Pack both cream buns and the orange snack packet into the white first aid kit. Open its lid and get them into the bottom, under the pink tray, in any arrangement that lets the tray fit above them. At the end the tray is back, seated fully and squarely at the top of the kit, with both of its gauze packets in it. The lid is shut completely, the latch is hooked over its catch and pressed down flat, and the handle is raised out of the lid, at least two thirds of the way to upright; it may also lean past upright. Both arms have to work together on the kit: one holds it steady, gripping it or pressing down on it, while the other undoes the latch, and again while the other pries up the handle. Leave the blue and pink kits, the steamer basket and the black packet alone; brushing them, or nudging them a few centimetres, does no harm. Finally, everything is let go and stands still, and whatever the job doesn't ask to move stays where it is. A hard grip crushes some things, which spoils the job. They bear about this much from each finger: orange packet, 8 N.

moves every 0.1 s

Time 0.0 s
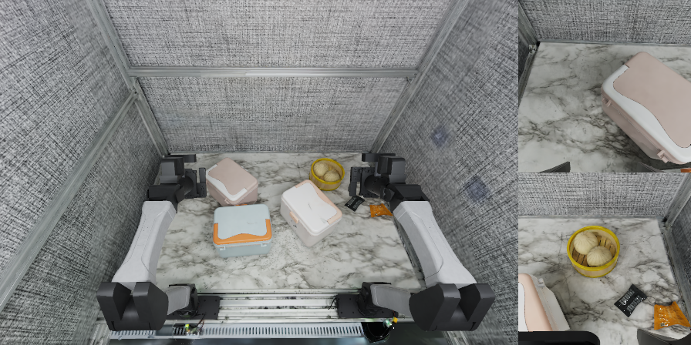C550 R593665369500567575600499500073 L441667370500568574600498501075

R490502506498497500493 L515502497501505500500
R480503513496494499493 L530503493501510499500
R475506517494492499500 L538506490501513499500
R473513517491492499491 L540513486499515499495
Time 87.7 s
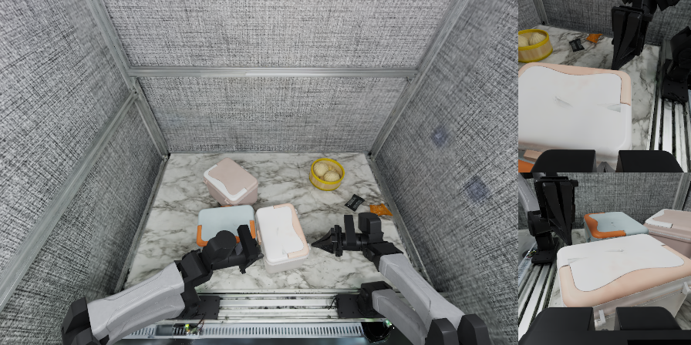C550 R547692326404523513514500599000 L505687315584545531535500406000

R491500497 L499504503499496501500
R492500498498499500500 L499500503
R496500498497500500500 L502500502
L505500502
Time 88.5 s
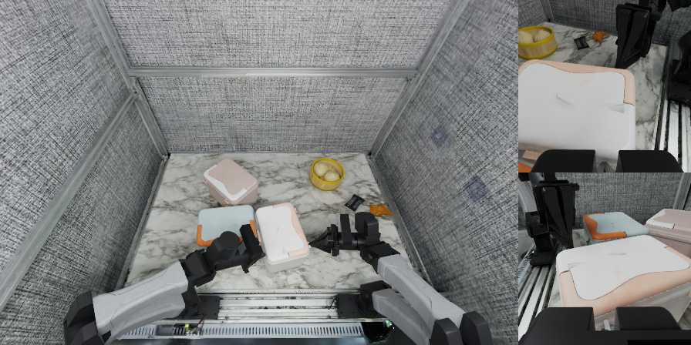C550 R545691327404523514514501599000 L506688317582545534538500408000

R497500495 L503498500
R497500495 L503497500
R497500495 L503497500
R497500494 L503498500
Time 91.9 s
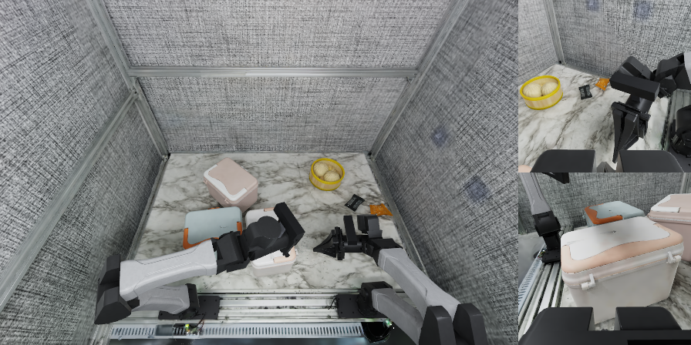C550 R549694323403524509512511599000 L535658321583533544547501412000

R508487515511500500500 L504472503501501496500
R513489515509501500500 L503462506501501496500
R515489517510501500500 L503456506501501496500
R514488519514500500500 L503457504502501496500
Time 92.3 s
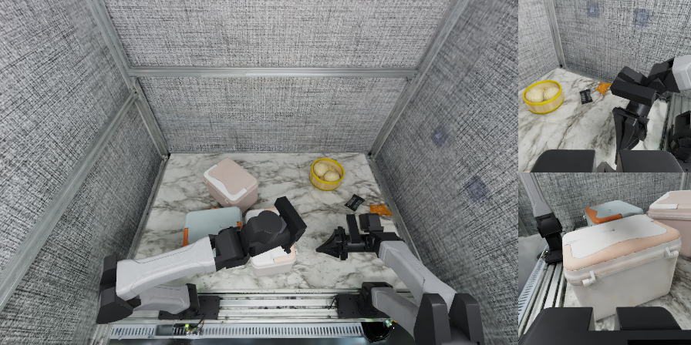C550 R552694323403525508512516598000 L535650322584532545547501412000

R509488519516500500500 L503467503501501497500
R506489519516500500500 L502476503501501497500
R505490516512501500500 L487483500
R505491514509501500500 L472487496
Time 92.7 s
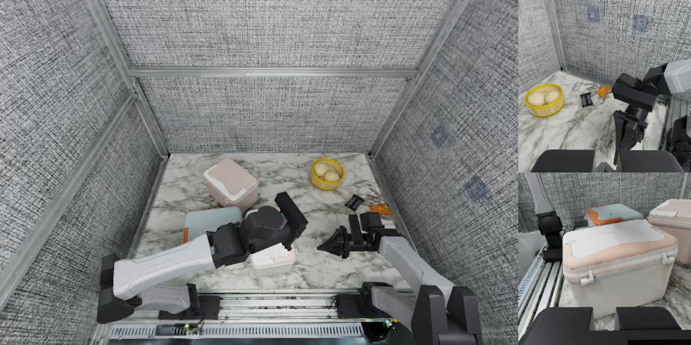C550 R553694324403523508510509599000 L534647322583532545547501412000

R505491513507502499500 L460490494501501497500
R505491513507502499500 L455494491502502497500
R504493510505502499500 L458501491501502498500
R502496506504501499500 L474503494
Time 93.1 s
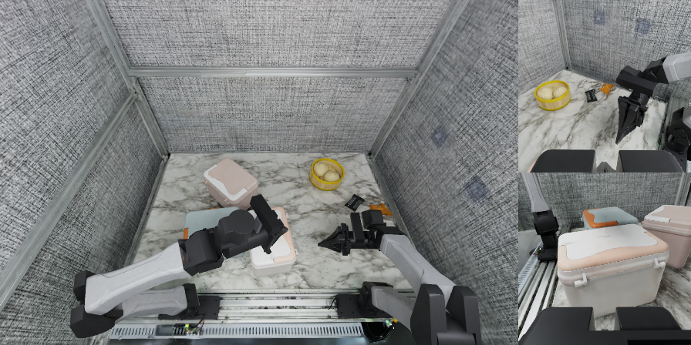C550 R554692327403523510512504599000 L521646320584529546548499412000

R501498503 L481507495
R501499501 L483510496501503501500
L482511496
L484506496502502500500
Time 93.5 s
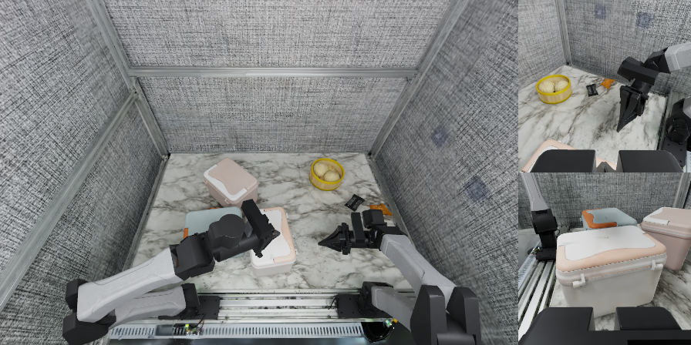C550 R554691327403523511512502599000 L516650319584530545548499412000

L486505496502502499500
L488504497
L489503499
L491501499502502500500
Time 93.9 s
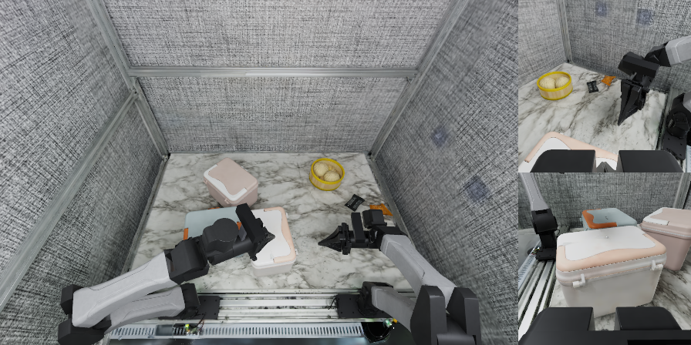C550 R554691327403523511512502599000 L512652318584530545548499412000

L491501498502502500500
L491502498502503500500
L492501498
L494500499
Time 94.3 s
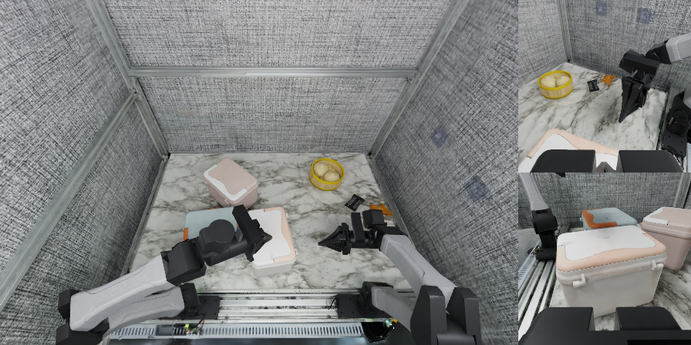C550 R554691327403523511512502599000 L511653318584530545547499412000

L496498498
L496498499
L497498499
L497498499
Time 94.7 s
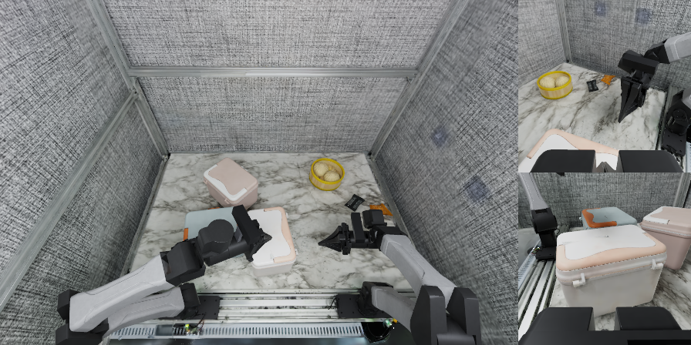C550 R554691327403524511512502599000 L510653317585530544547499412000

L497498499
hold
hold
hold
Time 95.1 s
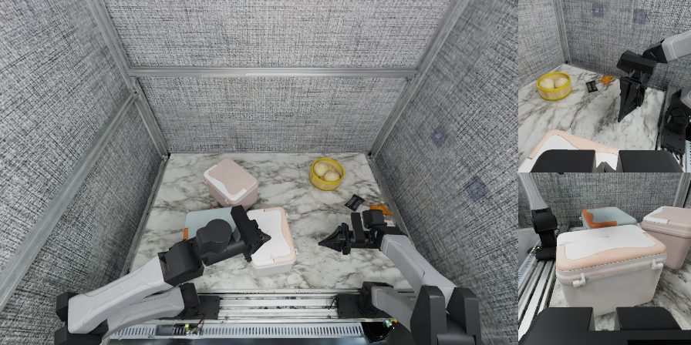C550 R554691327403524511512502599000 L510653317585529543545500411000

hold
R507493508498504495500 L493510502498502506514
R514486517496508488500 L487518504496506511509
R519481524496510484500 L484521505496509514520
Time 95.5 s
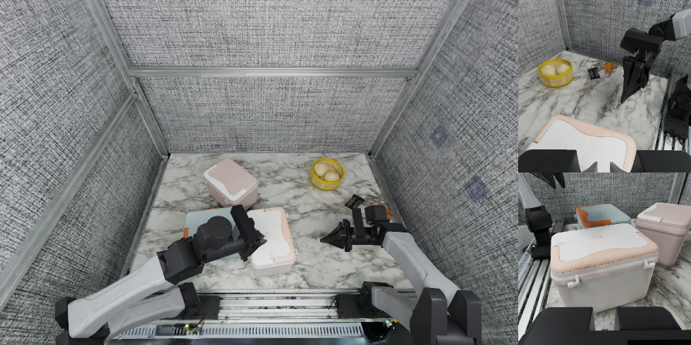C550 R556688331406530515516502599000 L505660319581540542545501411014

R522483524493512481500 L487517503497513514509
R524487522491513480500 L489513502497516513522
R525489523490514480500 L489508504498517512513
R524491521490514481500 L490507505499517510519
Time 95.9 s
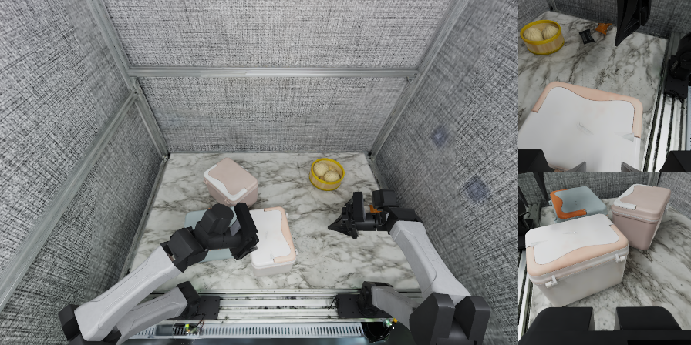C550 R563679338415548524528501596000 L497670320575560528536499407042

R521494518491513483500 L492505505500516508512
R518497514492512485500 L495502505501514506506
R511501508493508490500 L500495505503510502500
R508502505493506492500 L501494506503508501500
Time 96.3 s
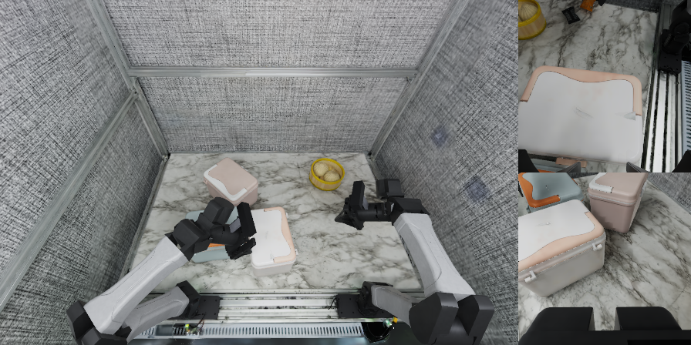C550 R569676343426560530538500592000 L493675320572568517525498403051

R507502505493505494500 L499494506502507502500
R506500506494505494500 L499496507501506503500
R504500506495504495500 L500496508502505502500
R503500505495504495500 L500496508503504501500
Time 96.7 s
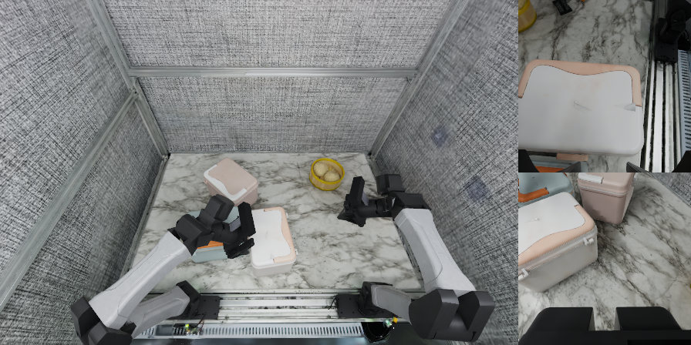C550 R571675345432566532542500591000 L491677320569571512520498402051

R503500504495504496500 L499496508502504502500
R503500504495504496500 L498497508501504502500
R502501503496503497500 L500495508502503501500
R500503502496502498500 L503492507503503500500
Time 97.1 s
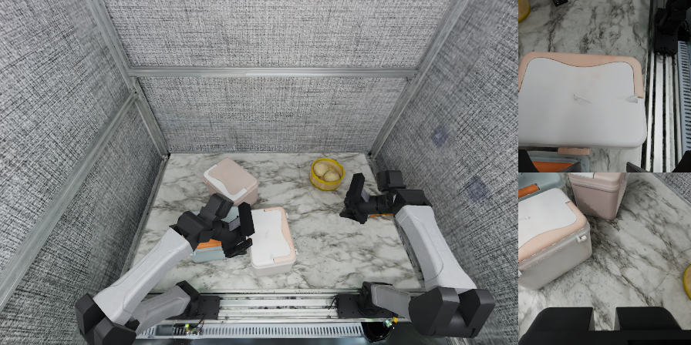C550 R573673346436569533545499589000 L489678321567574509517497402051

R498504500496501499500 L504491506503502499500
R497504500496500500500 L505491506503501499500
R496504500497500500500 L505491506
R496504500 L504491506
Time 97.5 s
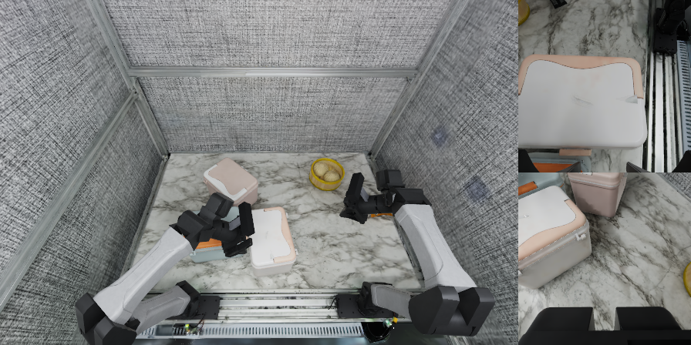C550 R573674346436570532546501589000 L490677321567573510516498401051

R497503500 L503493505
R499502500 L502496503
R499502501 L501499502
hold
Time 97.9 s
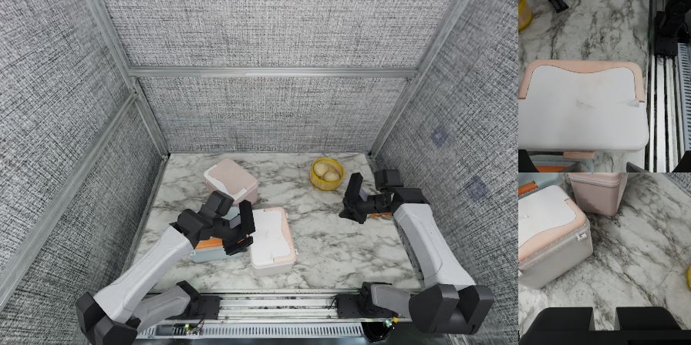C550 R572674346436570531546502589000 L490676322568573510516499401051

hold
hold
hold
L499508502500500500463
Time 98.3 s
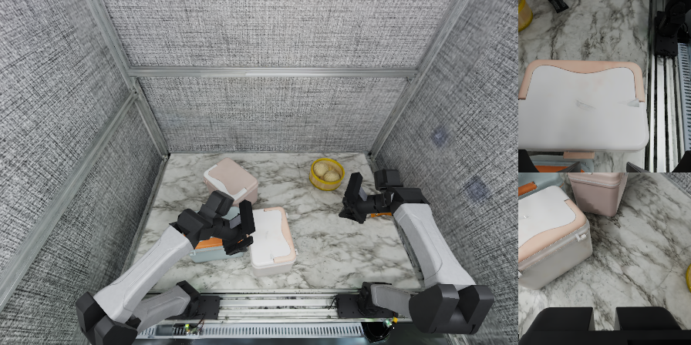C550 R572674346436570532546502589000 L491676322568573510516499401043

L498516504500500500463
L497523502499501501472
L494531497497501502493
L495531495496501502496
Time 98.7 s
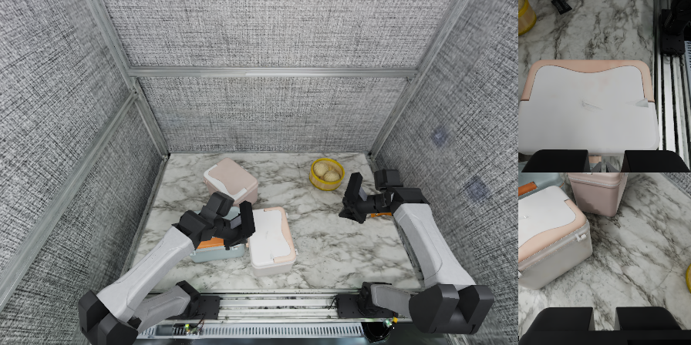C550 R572674347436570532546502589000 L491680325568572512516502401002

L496530494496500501495
L497522494496500501500
L496516493496500501500
L503511495497500500500
